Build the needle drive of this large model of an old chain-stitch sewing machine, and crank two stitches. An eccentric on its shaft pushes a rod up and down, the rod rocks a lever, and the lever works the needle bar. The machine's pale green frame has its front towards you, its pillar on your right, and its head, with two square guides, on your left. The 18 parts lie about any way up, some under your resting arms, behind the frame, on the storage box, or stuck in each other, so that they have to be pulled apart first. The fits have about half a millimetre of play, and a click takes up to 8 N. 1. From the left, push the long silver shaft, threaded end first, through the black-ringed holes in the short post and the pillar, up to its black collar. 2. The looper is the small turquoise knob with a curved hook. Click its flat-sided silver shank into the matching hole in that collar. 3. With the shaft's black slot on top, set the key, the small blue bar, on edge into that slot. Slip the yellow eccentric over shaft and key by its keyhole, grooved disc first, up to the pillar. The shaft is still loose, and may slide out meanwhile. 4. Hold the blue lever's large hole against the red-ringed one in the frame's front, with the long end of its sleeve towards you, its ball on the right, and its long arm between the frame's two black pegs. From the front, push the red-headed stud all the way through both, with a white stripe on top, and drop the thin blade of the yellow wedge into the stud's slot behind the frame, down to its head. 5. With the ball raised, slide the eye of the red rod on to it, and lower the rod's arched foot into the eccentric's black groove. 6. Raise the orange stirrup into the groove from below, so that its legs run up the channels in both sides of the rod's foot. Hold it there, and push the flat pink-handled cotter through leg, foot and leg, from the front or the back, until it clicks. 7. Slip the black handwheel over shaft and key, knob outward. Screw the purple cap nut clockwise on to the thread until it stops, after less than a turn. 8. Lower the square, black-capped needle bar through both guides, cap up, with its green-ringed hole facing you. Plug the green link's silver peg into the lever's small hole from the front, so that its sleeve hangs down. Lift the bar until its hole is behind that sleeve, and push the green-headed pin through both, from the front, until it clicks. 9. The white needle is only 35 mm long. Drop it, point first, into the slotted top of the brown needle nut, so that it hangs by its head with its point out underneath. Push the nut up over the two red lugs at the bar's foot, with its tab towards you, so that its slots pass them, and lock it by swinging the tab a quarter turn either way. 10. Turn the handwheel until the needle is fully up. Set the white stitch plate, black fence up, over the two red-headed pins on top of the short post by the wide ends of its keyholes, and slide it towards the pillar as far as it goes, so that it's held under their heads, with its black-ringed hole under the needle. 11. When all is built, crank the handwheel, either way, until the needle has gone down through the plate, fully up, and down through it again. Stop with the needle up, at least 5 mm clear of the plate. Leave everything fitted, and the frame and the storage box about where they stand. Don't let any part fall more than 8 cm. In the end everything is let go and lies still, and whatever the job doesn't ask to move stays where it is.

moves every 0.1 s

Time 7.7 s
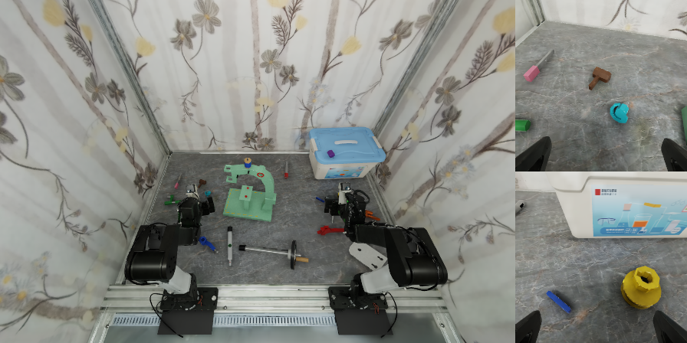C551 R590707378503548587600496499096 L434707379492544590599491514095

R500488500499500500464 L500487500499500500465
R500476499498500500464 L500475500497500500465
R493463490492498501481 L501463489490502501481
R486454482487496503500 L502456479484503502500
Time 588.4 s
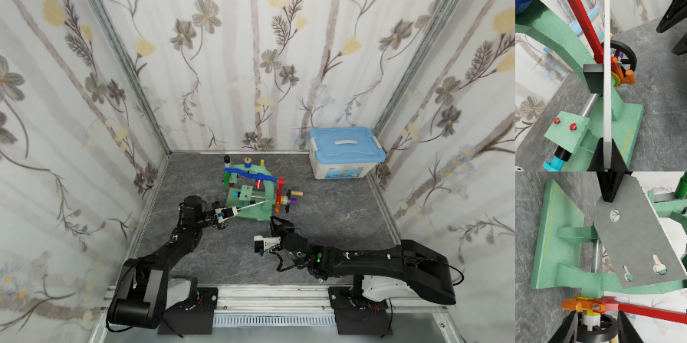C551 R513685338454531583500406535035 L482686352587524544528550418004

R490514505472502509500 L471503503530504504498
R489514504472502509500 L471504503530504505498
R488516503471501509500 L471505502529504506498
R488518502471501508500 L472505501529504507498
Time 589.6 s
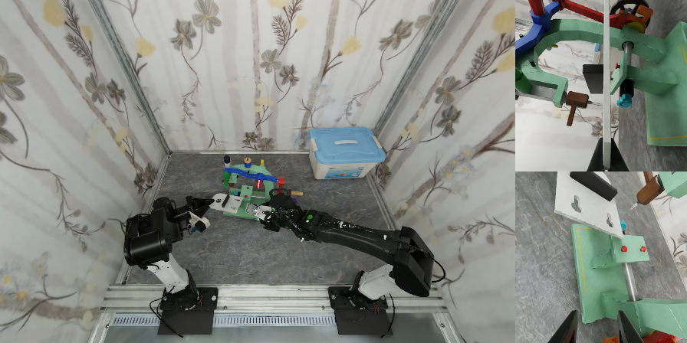C551 R502684347445563554530455584035 L455689362589503546507598480004

R491511496481500505500 L489507507514502506498
R490509499482501505500 L486508510513501505498
R492508499485500504500 L488508509509500504498
R495509497488500503500 L494508507505499503498
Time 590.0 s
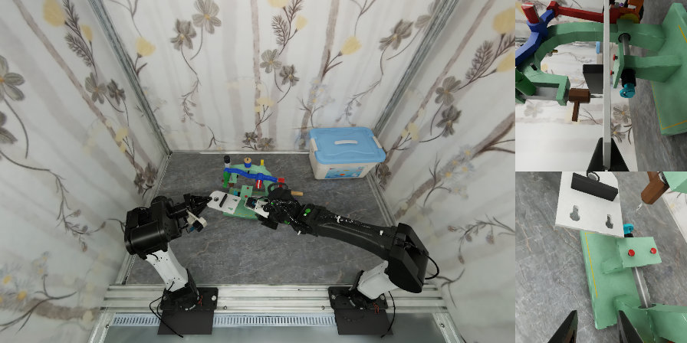C551 R500684348441566546534468588035 L452689365590502544501600495004

R496510497490500502500 L500507506502498501498
R496509498491500502500 L502507508500498500498
R495508499491500502500 L503508509499497499498
R495507500492500501500 L503509511498497499498
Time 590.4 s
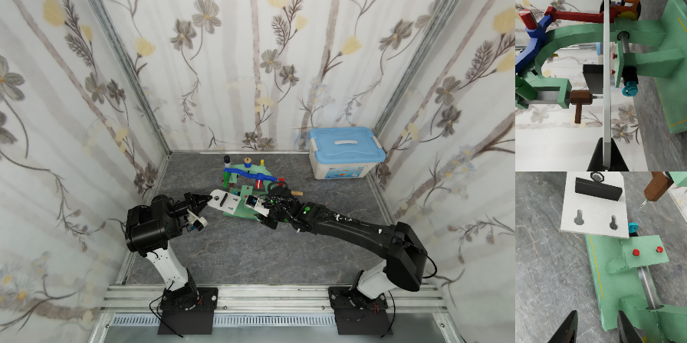C551 R499684348440568543535474590035 L453689367591501542498600501004

R496507500493499501500 L502509509497497499498
R497508499494499500500 L500507508496496498498
R498509499495499500500 L498509507495495498498
R498509499496499499500 L498509506494495497498
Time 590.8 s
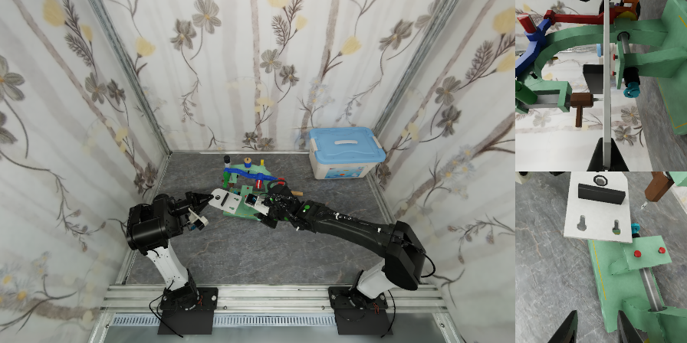C551 R499684348439568541536477591035 L454688367591501541497600504004

R498508499496499499500 L498510506493495497498
R499507499497499499500 L498510506493495497498
R500504499 L498508504494496498498
L499507503495497498497
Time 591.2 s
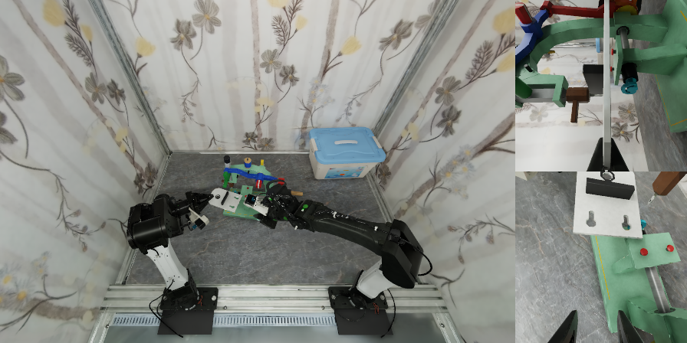C551 R498686347439570538535480592035 L453690369590501544498600500004

L500506501496498499497
L500503499
L501502498
L501500497
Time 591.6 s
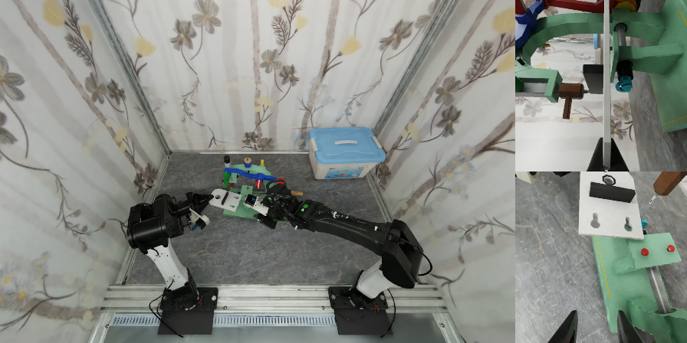C551 R498686347439570538535480592035 L453692369589502546500600496004

L501497498
L500496498
L500496499
L500496499
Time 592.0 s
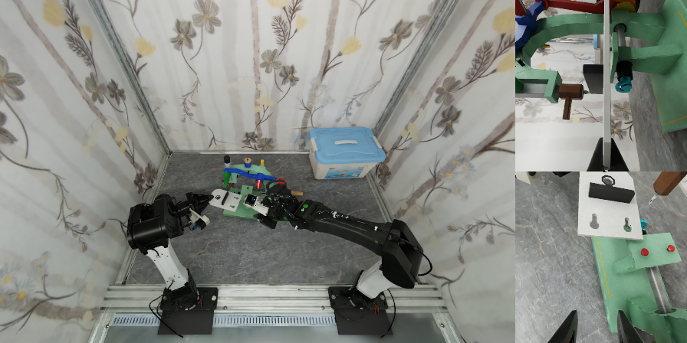C551 R498686347439570538535480592035 L453692369589502546499600497004

L500497499
hold
hold
hold
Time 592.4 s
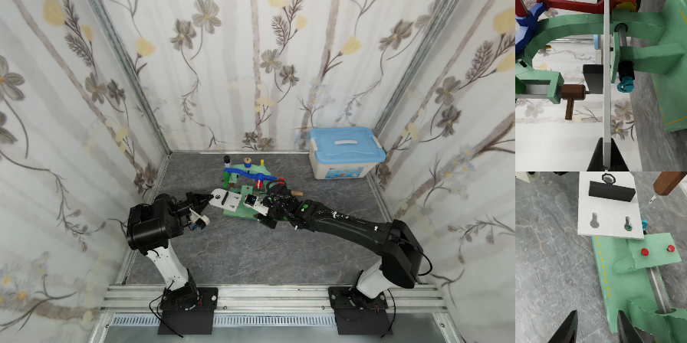C551 R498686347439570538535480592035 L453691369589502546499600497004

hold
L505500503
L511500505
L516500507500499500497
L517500509
L514500512500495500497
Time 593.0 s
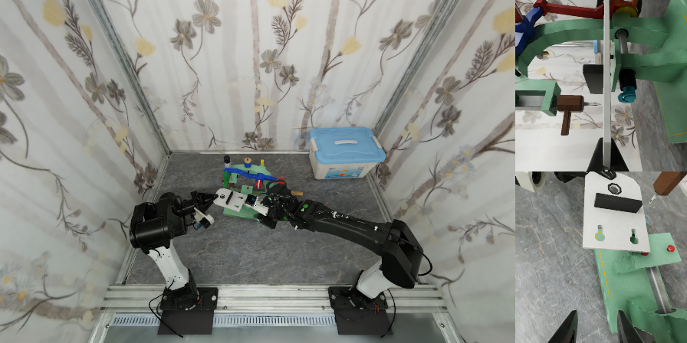C551 R498686347439570538535480592035 L459691370590502544499600497004

L511500513500494499497
L508500515500492499497
L506501516500491499497
L503502513499492499497
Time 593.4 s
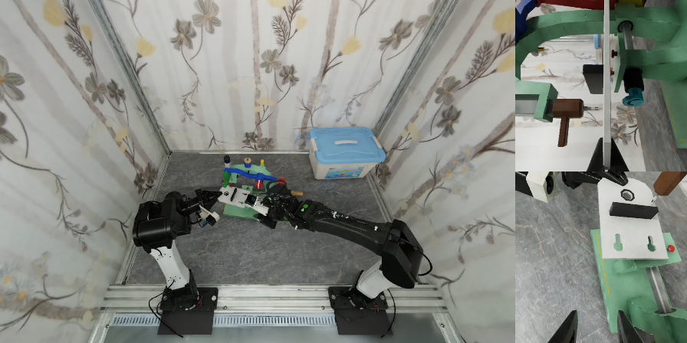C551 R498686347439570538535480592035 L462690373587502548499600499004

L502503512499492499497
L501503511499492499497
L502503511499493499497
L502503511499493499497
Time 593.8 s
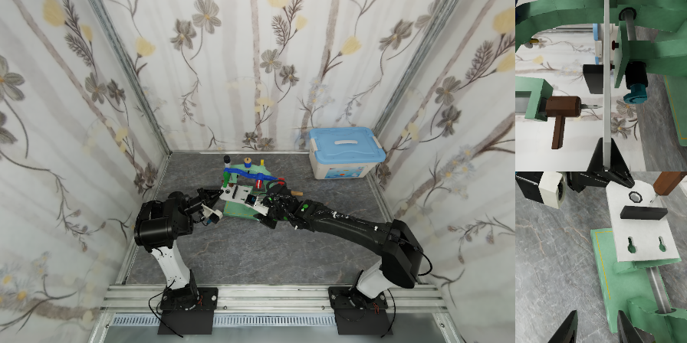C551 R498686347439570538535480592035 L463691376584502553499600498004

L502503512499493500497
L502503511499493500497
L501503510499494500497
L499502508500495500497
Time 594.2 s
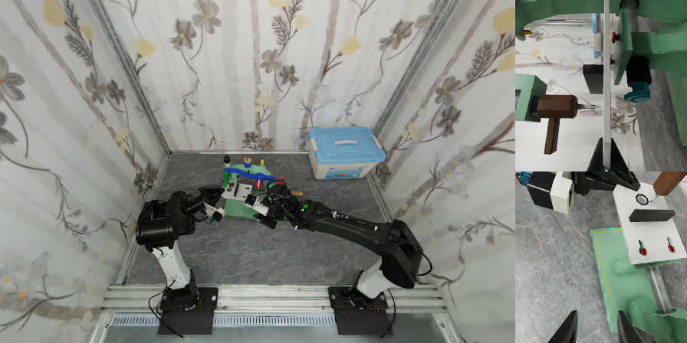C551 R498686347439570538535480592035 L464691378582502558499600497004

L499501506500497500497
L499501504
L500501503
L500501503
L500501502
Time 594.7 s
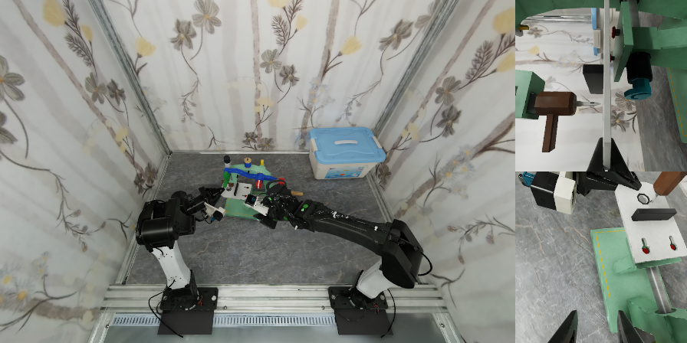C551 R498686347439570538535480592035 L464691379581503559499600497004

L500501502
L500501502
hold
hold
L500501502
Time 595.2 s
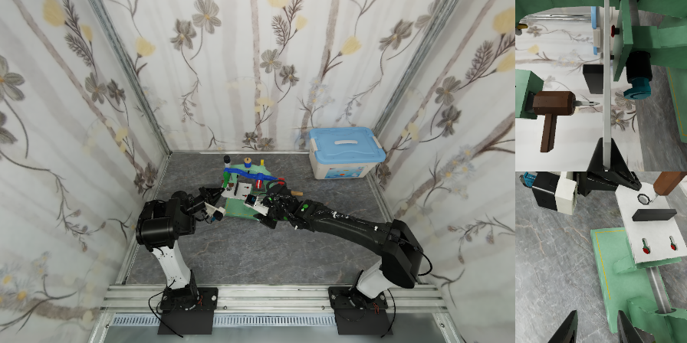C551 R498686347439570538535480592035 L464692379580503559499600497004

L500501503501499500497
L500500502
L500500502
hold
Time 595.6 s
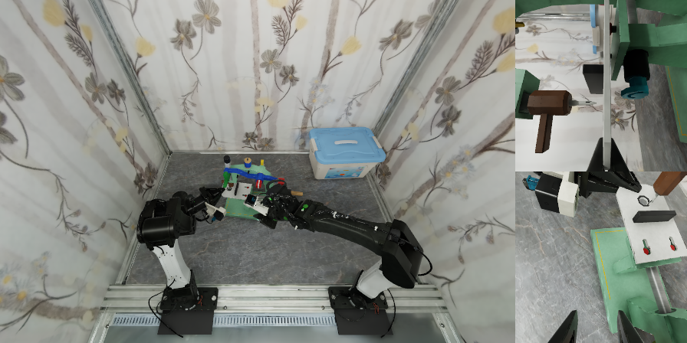C551 R498686347439570538535480592035 L464692379580503560499600497004

hold
hold
hold
hold
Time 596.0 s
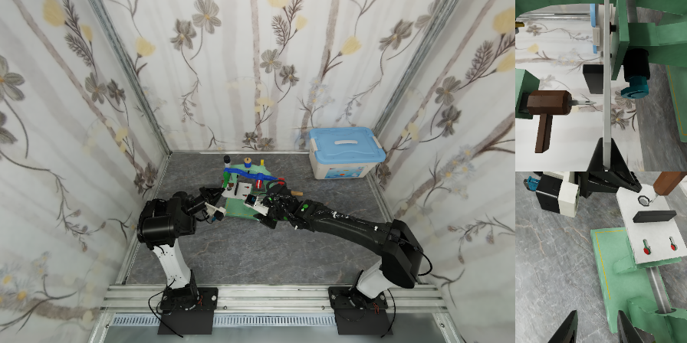C551 R498686347439570538535480592035 L464692379580502560499600497004

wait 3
L500500499
hold
L500501499
L500503499
L500504499
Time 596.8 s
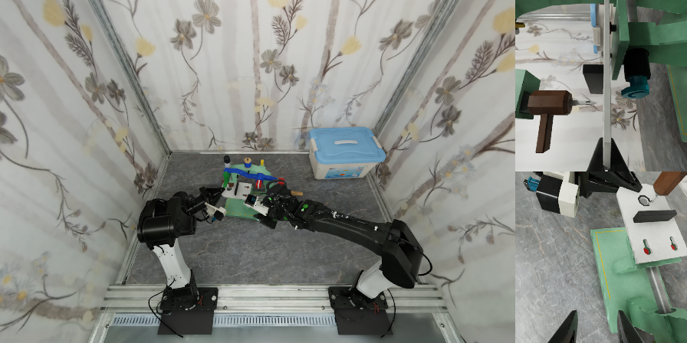C551 R498686347439570538535480592035 L464692380580502560499600498004

L500503499
L500503499
L500503499
L500503499
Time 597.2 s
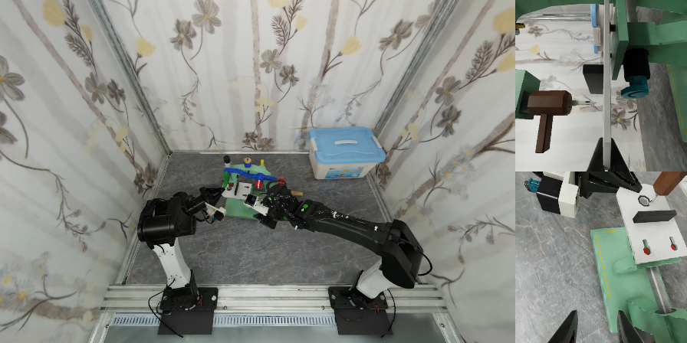C551 R498686347439570538535480592035 L464692380580502560499600499004

L500503499
L500503499
L500503499
L500503499
L500502499
L500502499
L500502499
L500502499
L500502499
L500502499
L500501498499501500497
L500501498
L500501498
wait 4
L500502499
L500503499
L500504499
L501504500
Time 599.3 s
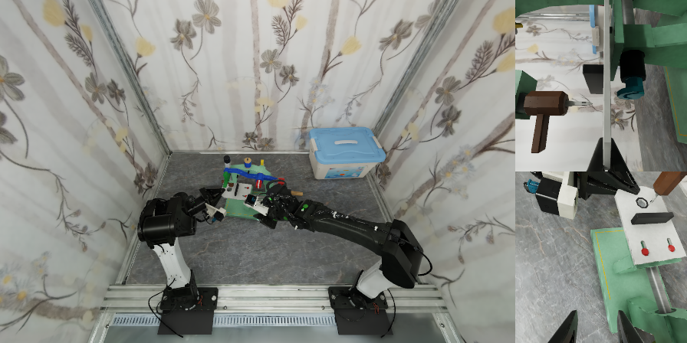C551 R498686347439570538535480592035 L464693379580502560499600497004

L501504500
L500502501
hold
hold
